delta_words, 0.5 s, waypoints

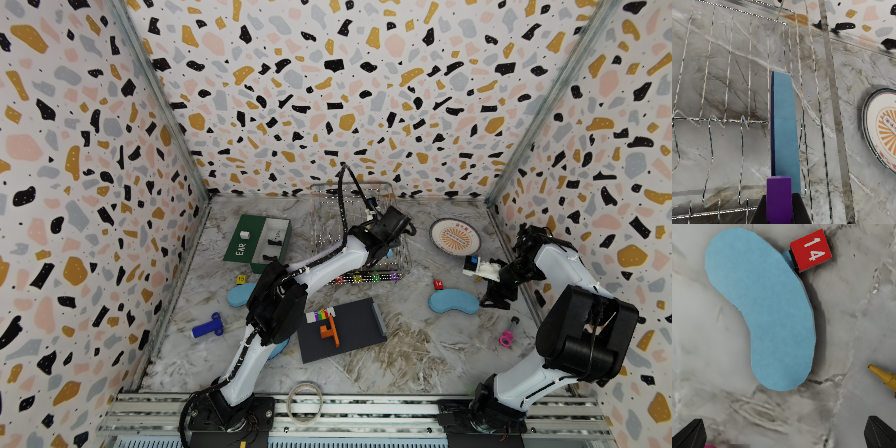R 445 769 401, -24 97 10, 40 0 92, 89. L 151 701 551, 22 66 72, 93 -35 4, 11. Camera 870, 1 77 64, 100 -2 0

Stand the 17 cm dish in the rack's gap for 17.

R right 0 L right 7 down 1 near 2 tipaway 1 tipleft 4 close 11
